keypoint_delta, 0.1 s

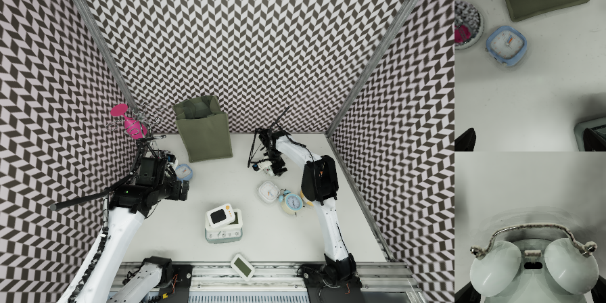R 245 763 508, 25 97 7, -29 0 96, 92. L -203 585 306, 8 83 55, 99 0 -14, 93. Camera 794, -1 78 63, 100 1 0

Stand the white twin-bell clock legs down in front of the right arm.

R486504498542485508540485516 L500500500500500500500500500
